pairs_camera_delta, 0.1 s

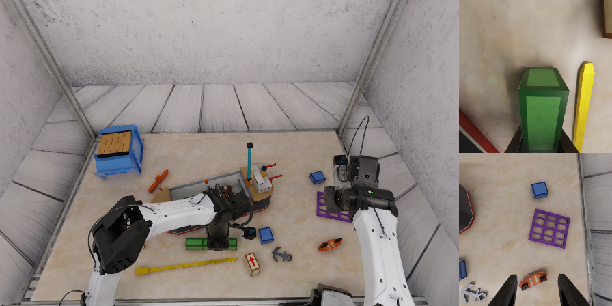R 316 131 766, 12 14 98, 99 -7 -11, 45. L -35 295 852, -1 66 75, 1 75 -66, 26. Camera 865, -1 -66 -75

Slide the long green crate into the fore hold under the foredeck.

R: rotation rx=+0.1 ry=+0.0 rz=+0.1 grip=+1 | L: position x=+2 y=-18 z=-18 rotation rx=+0.6 ry=+0.6 rz=-0.6 grip=-10
